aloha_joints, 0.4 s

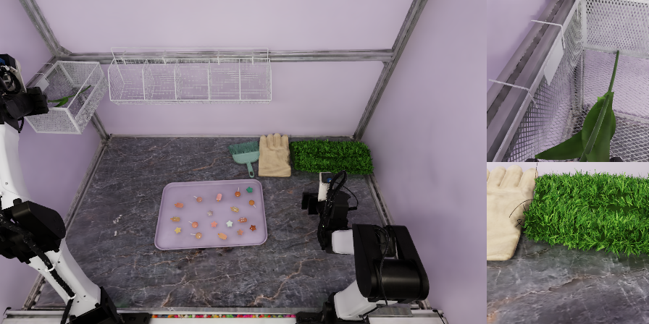R joints -3 90 22 45 -3 -3, 394 -318 89, 92 0 -39, 1 -100 3, 91. L joints 26 113 134 -46 8 7, 502 528 405, 86 27 -44, 27 -96 -5, 39. Camera -114 -61 857, 64 0 -77, 0 -100 -1
[0.459, 1.973, 2.342, -0.811, 0.141, 0.120, 0.42, -0.045, 1.563, 0.387, 0.786, -0.048, -0.047, 1.00]

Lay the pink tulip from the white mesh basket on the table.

[0.463, 1.857, 2.153, -0.632, 0.154, 0.092, 0.26, -0.045, 1.563, 0.387, 0.786, -0.048, -0.047, 1.00]
